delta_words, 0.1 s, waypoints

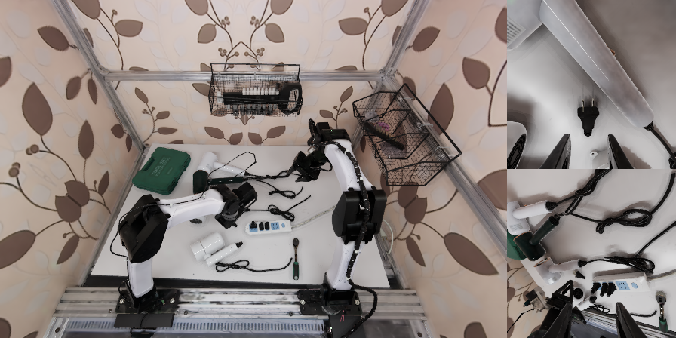R 148 676 514, -49 86 10, 76 48 -43, 40. L -100 814 410, -10 96 28, 66 -15 74, 34. Camera 878, -1 78 63, 100 1 0

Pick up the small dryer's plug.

R right 0 tipaway 1 close 1 L left 2 down 22 away 4 tipaway 0 open 1
